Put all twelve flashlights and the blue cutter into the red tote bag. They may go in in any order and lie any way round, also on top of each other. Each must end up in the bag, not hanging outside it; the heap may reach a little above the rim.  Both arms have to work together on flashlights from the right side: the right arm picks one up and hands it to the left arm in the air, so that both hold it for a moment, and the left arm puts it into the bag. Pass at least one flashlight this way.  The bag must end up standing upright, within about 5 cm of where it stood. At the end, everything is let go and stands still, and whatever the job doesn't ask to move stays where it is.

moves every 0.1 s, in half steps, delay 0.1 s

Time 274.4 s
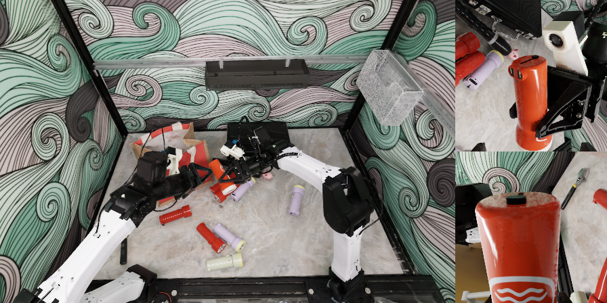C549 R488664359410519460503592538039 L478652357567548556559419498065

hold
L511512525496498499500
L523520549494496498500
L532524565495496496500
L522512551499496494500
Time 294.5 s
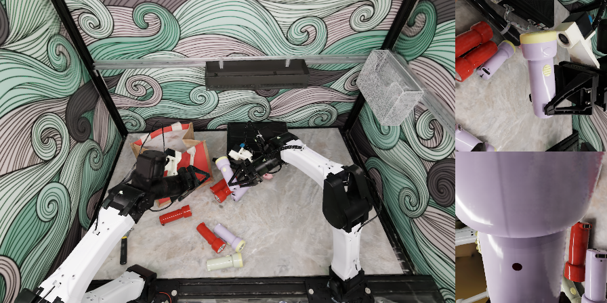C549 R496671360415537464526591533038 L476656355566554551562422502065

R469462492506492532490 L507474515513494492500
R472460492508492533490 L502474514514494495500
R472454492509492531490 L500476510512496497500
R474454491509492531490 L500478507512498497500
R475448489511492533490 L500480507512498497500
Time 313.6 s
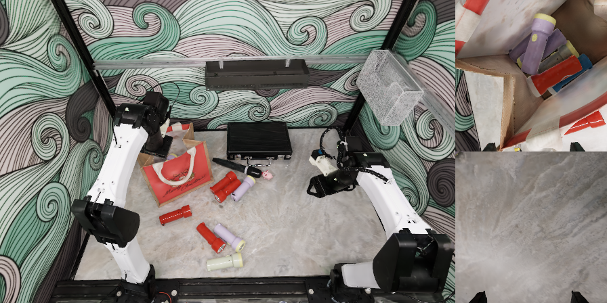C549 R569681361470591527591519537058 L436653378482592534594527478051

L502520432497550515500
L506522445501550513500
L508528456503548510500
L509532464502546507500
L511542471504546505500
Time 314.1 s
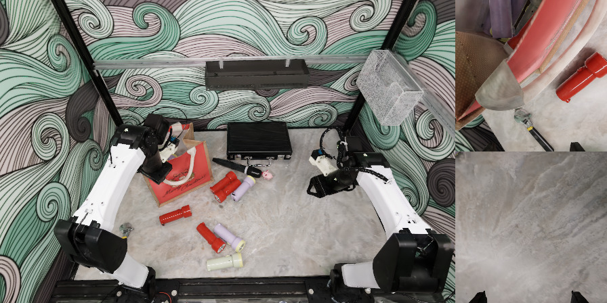C549 R569681361470591527591519537058 L436665361483596524579528446051

L512546477502546504500
L515552483503546502510
L517552490504544501510
L520556497506544499506
L522556501506544499500
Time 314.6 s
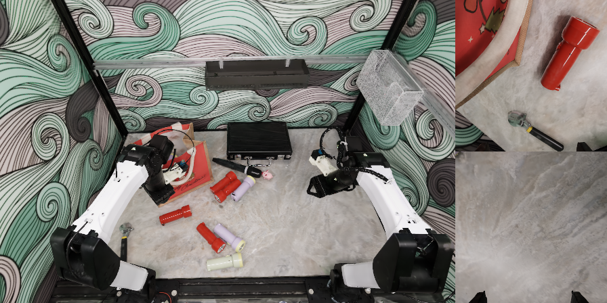C549 R569681361470591527591519537058 L438679354486598517563522426060

L520554507507542498500
L520548510510538497500
L518534516511532495500
L517526517514528495500
L516518519514524495500
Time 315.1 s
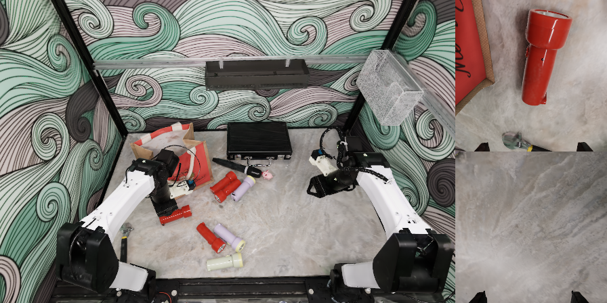C549 R569681361470591527591519537058 L440691352489599513546517413060

L514518515511520495500
L512512514511516495500
L511512515511514495500
L511512513510512497500
L509512512510512497500
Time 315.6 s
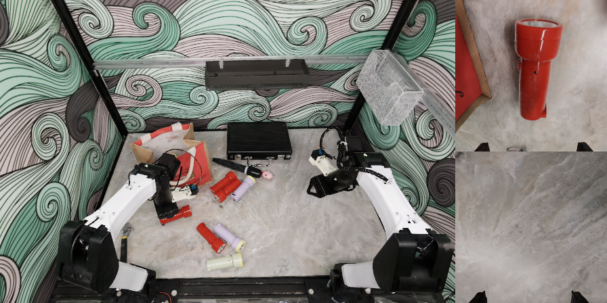C549 R569681361470591527591519537058 L441695352491599514538516409060

L509512512508512496500
L509510512507510498500
L508506513508508499500
L506502512510504497500
L505498511510504497500
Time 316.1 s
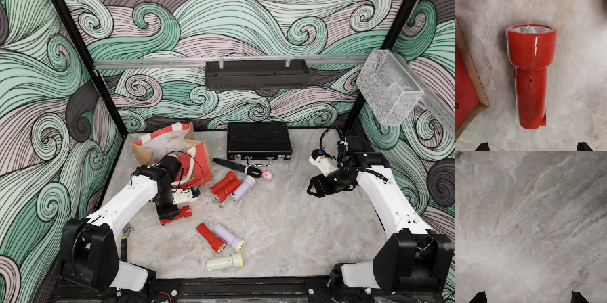C549 R569681361470591528591519537058 L442698352492599513534515407060

L503496510510502497500
L503496510510502497500
L503496510510502497500
L503494510508502499500
L504492508508502499500
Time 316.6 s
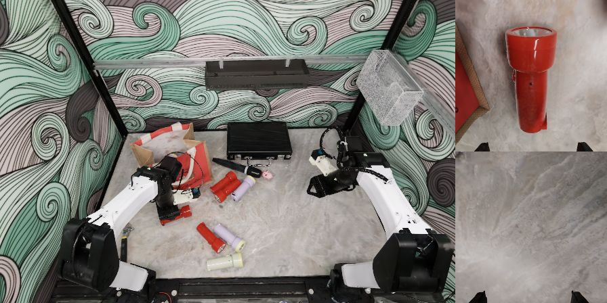C549 R569681361470591528591519537058 L442698352492599514534516407060

L501492506506500499500
L500494503
hold
hold
hold
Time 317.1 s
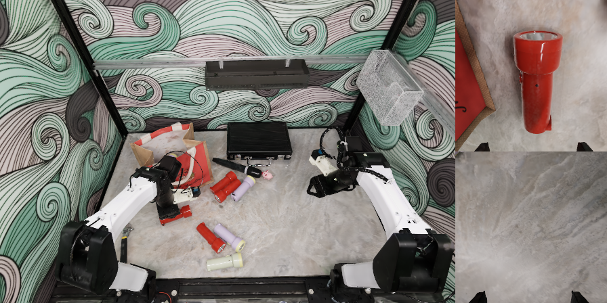C549 R569681361470591528591519537058 L442697353493598517534518408060

L509528504
L520554510
L525572513
L518560516
L512550521503494500500
L506542522506494499500
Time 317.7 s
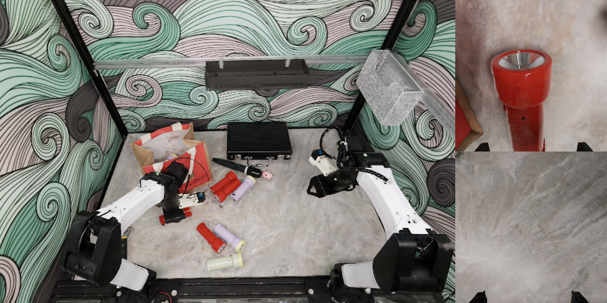C549 R569681361470591528591519537058 L446706354494598516531517407060

L504544518
L503544512
L503536512
L501526508
L498524509
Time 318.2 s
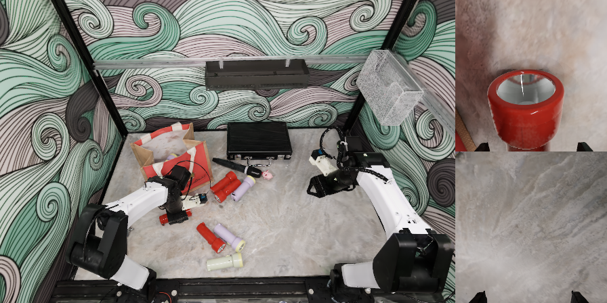C549 R569681361470591528591519537058 L447712356494598518532519407060

L496524505
L495530504
L493530502
L493528502
L496522502
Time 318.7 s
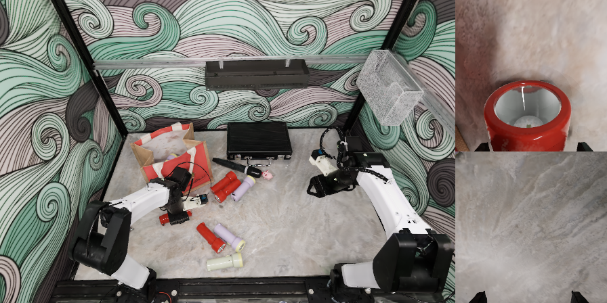C549 R569681361470591528591519537058 L447715356495598518532519407060

L496516502
L494514501
L494514498
L494514498
L495514496495496504500
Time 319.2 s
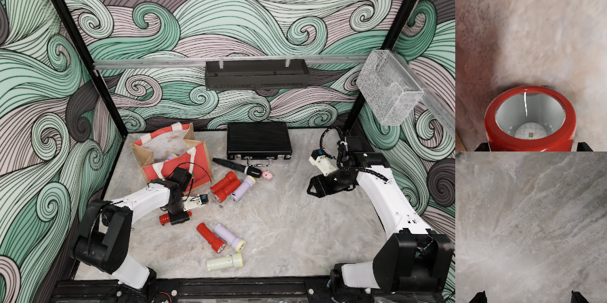C549 R569681361470591528591519537058 L447716357495598519532520407060

L495512496
L497506498
hold
hold
hold
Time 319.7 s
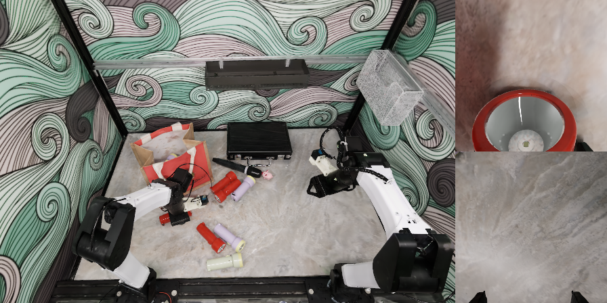C549 R569681361470591528591519537058 L447718357494598517533518407060

L498500499500500500460
L500500500500502500460
L500500500500502500475
L500500500500502500479
L500498500500502500479
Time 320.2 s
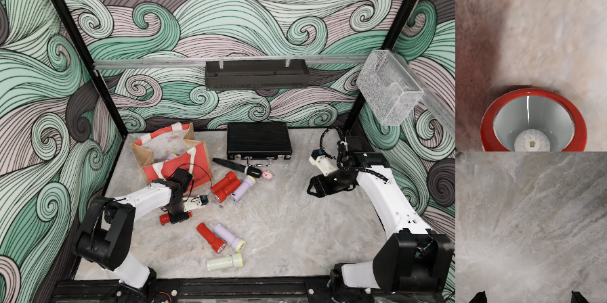C549 R569681361470591528591519537058 L447718357493598517534518408040

L500498500500502500479
L500462500
L500426500
L504382501504490498490
L509348502511480495490
L507346500514466495490
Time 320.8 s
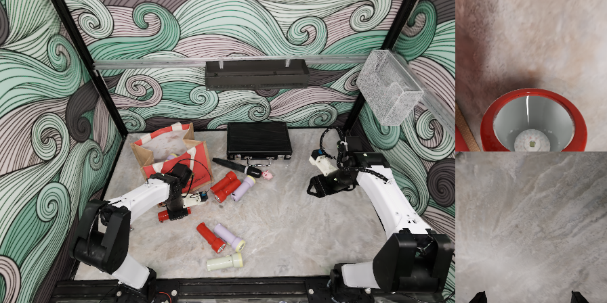C549 R569681361470591528591519537058 L448705358494598519536519409040

L503360492509456494490
L499384492508448493485
L496398495506444492484
L497406500510442490484
L499412504511440488490
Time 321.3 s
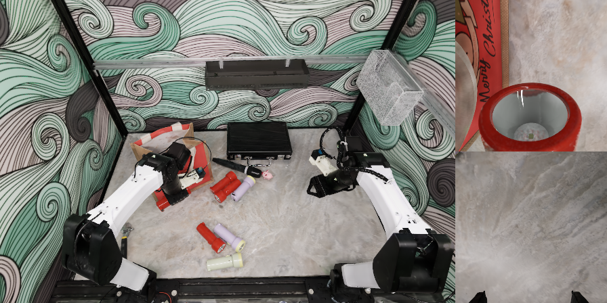C549 R569681361470591528591519537058 L450683360493597524560523424034

L500420510511440488490
L502426514511440488490
L504432518511440488490
L504436518511440488490
L503438520512442487490
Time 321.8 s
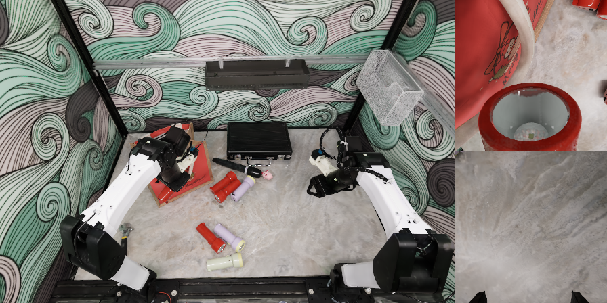C549 R569681361470591528591519537058 L451669364492595529584522450034

L503440520515442486490
L503442522515442486490
L505444524515442486490
L504448528516440485490
L503450527516440485490
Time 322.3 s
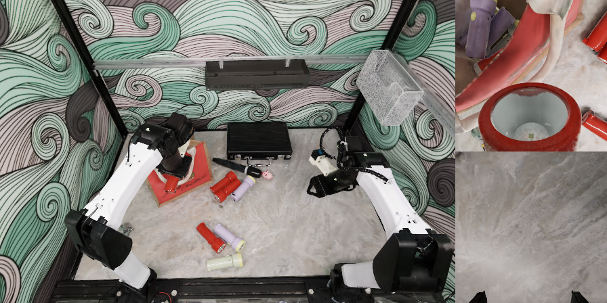C549 R569681361470591528591519537058 L454659369491594533597516482034

L501454526516440485490
L501454526517442483490
L499458524517442483490
L499460524516442482490
L500462527516442482490
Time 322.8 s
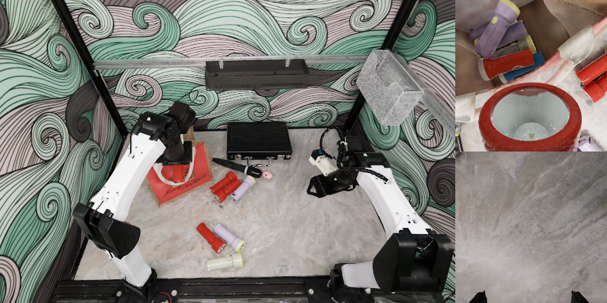C549 R569681361470591528591519537058 L455652374489592537599505515034

L500466527517442480490
L498470523517444483490
L497470520517446483490
L497474515514460488490
L495480511510474493490
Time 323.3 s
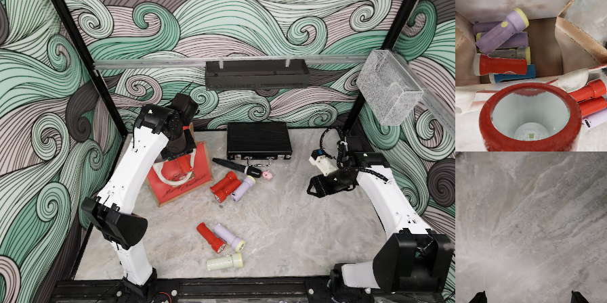C549 R569681361470591528591519537058 L456648379488591541589492544034

L494486505507484498490
L494488505507490500490
L494488505506494502490
L494488505506496502490
L496488505506496502490
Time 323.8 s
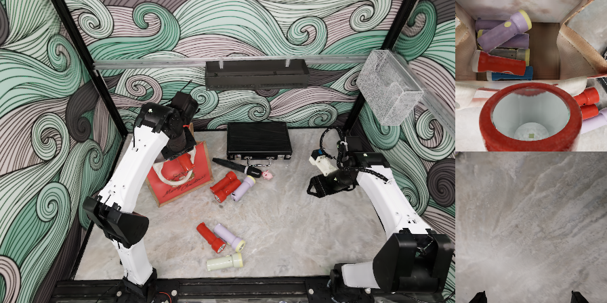C549 R569681361470591528591519537058 L456647379487590541586490549034

L498492503
L498496503
hold
hold
hold
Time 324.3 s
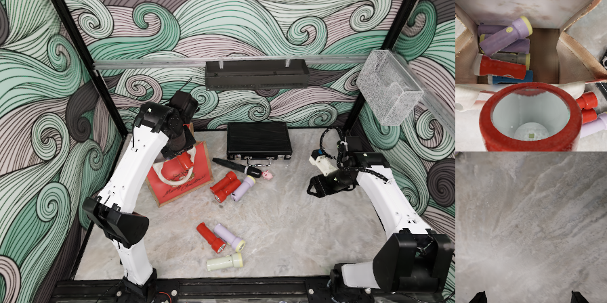C549 R569681361470591528591519537058 L455646379486589543586489550034

L482496524502496501490
L465492548504490501490
L454490563506486502490
L442500569506484505490
L442504566505484506490
L447508563505486506490
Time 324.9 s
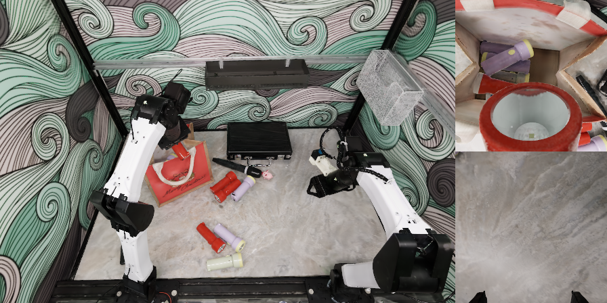C549 R569681361470591528591519537058 L448645391481587545580487558034

L448520564506482505490
L451534561506482505490
L455540561509480504490
L464558556510478500490
L473574550511478498490
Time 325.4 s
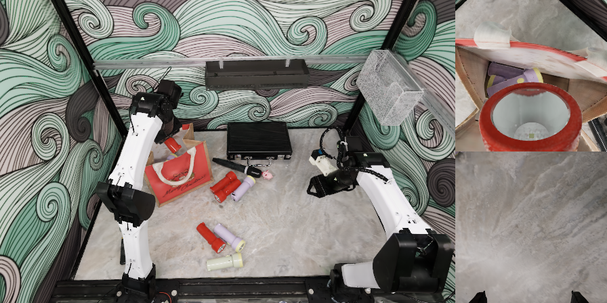C549 R569681361470591528591519537058 L438652401473586544573489568034

L478576543512478497490
L488560531518478493490
L492542521521476491490
L495538514523476489490
L502540504516476485490
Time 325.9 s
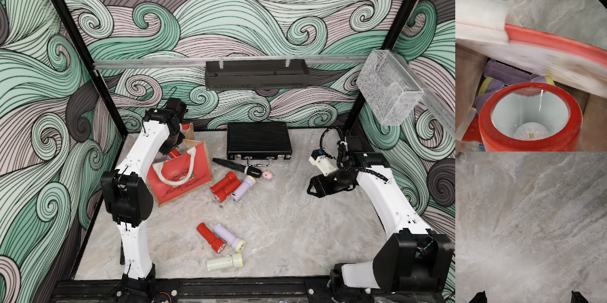C549 R569681361470591528591519537058 L436674405468587536564491577034

L510544497511476481490
L516546492508476479490
L521556491500472473490
L526560492493470465490
L522544497494476471490
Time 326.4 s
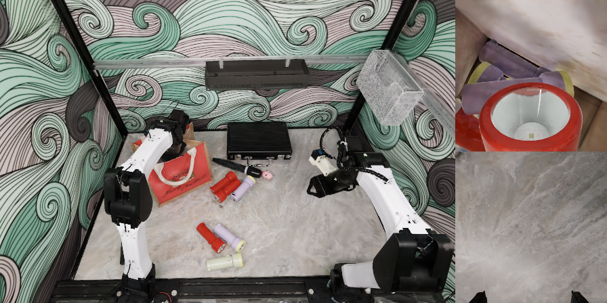C549 R569681361470591528591519537058 L438685403471590532549485586034

L524558495484476468490
L520554493479476467490
L514542491481478471490
L513538482478478472490
L515532476477480473490
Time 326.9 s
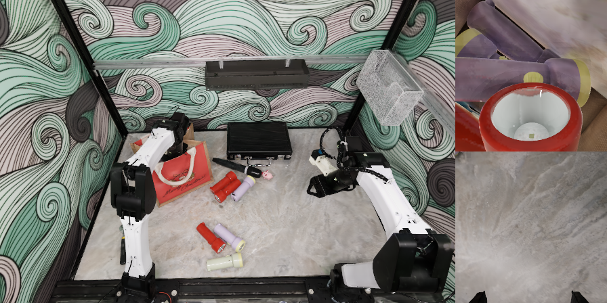C549 R569681361470591528591519537058 L440694404481596521535487593034

L515530479477480473490
L514526478481484479490
L512524477480486480490
L512530474478486479490
L512534474475486479490
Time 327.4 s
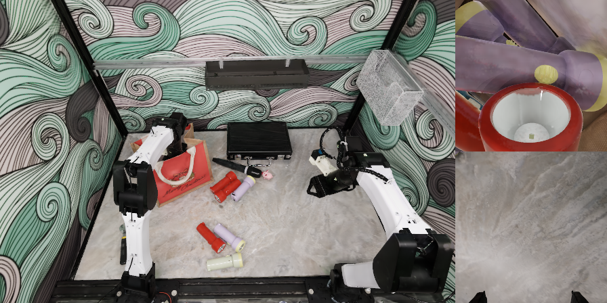C549 R569681361470591528591519537058 L442696404489598514526489596034

L511542471474484478490
L508546472473484480490
L508546472476488482490
L506546472478490486490
L506546472478492489490
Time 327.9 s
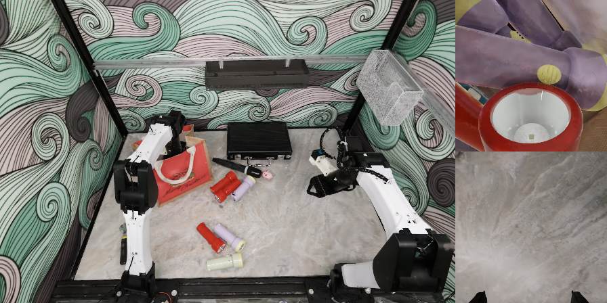C549 R569681361470591528591519537058 L442695404493599511521490597034

L506546472478492489490
L503546472478494489490
L503546472480494490490
L502544474479496492490
L495530484487498498490
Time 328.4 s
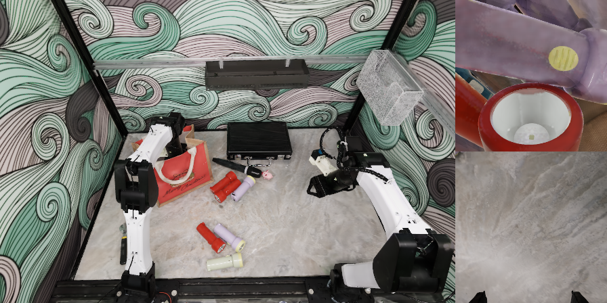C549 R569681361470591528591519537058 L444702400499600501518499598034

L491494498
L494478508509502502490
L496478512510502503490
L495478511510502503490
L496480509509502504490
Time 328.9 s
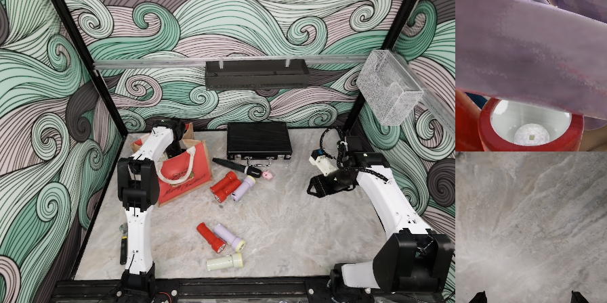C549 R569681361470591528591519537058 L444704399500600497516503599034

L496480509508502503490
L496480509508502503490
L496480509508502503490
L496480509508502503490
L496482509508502503490
L495484506506500502490
L498490503
L499496502
